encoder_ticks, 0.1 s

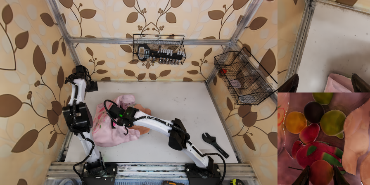R joints 66 139 132 -56 1 54, 238 222 115, 20 40 -89, 24 -90 -35, 37. L joints 14 116 110 -57 0 0, 478 429 188, 44 11 -89, 25 -97 0, 86. Camera -140 83 917, 63 -1 -77, 0 -100 1
2795,3632,3546,1411,2055,2659,37,2206,3367,3302,1397,2051,2052,86

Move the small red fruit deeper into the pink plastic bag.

2797,3641,3571,1413,2041,2661,32,2206,3367,3302,1397,2051,2052,86
